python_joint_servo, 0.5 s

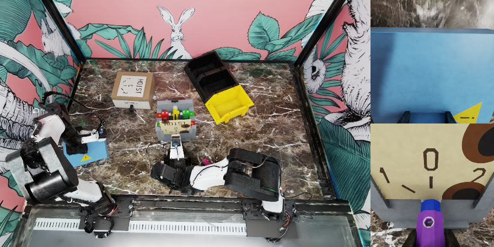R joints 77 114 53 12 63 46, 236 48 65, 94 8 -34, 8 -100 0, 25. L joints 30 87 52 -53 -2 98, 218 429 53, 2 3 -100, -94 -34 -3, 34. Camera -97 6 875, 47 1 -88, 2 -100 0
right.servo_j([1.352, 1.985, 0.930, 0.206, 1.100, 0.799])
right.gripper.move(0.025)
left.servo_j([0.523, 1.519, 0.912, -0.918, -0.030, 1.719])
left.gripper.move(0.034)

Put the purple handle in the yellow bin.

right.gripper.move(0.000)
left.servo_j([0.525, 1.527, 0.914, -0.932, -0.018, 1.721])
left.gripper.move(0.050)
